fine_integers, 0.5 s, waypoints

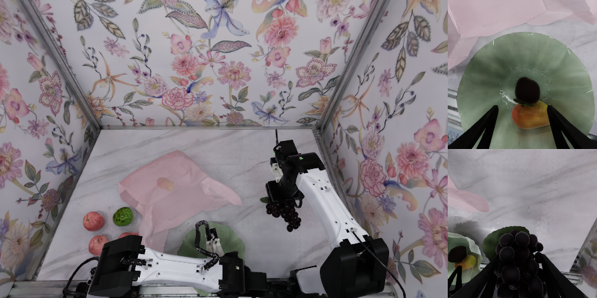R 255 -255 170, 15 1 -99, 18 -98 1, 61. L 80 -37 81, 50 18 -84, 28 -96 -4, 75. Camera -127 -62 884, 64 -1 -77, 0 -100 1
25511,-25519,17015,-31184,-2905,-2377,6064,7961,-3660,8053,-28819,-3909,-8258,7532

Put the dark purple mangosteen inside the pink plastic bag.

25490,-25526,17017,-31189,-2905,-2359,5124,10681,-3534,3002,-28876,-4956,-8121,7486
